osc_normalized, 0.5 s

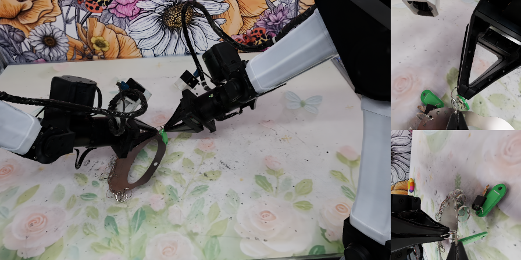R 322 0 69, 5 83 -55, 26 -54 -80, 1. L 311 44 67, 43 -76 -49, -85 -52 6, 2. Camera -137 -39 512, 71 -3 -71, -6 -100 -2

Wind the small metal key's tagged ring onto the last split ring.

[0.001, -0.005, 0.001, 0.006, -0.003, -0.004, 1.00, 0.000, 0.000, 0.000, 0.000, 0.000, 0.000, 1.00]
